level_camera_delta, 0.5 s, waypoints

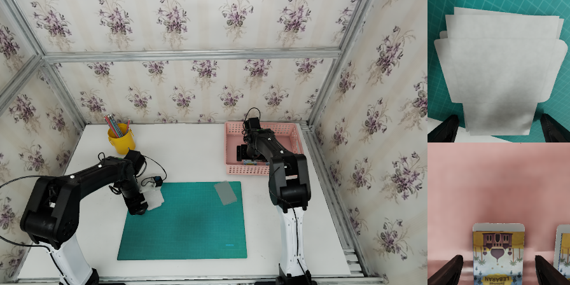R 158 856 628, 1 95 32, 100 0 -5, 78. L -300 861 421, 1 100 -1, 50 -1 -87, 86. Camera 881, 0 76 64, 100 0 0

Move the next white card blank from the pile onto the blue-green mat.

R500423500500500500501 L500500500500500500499
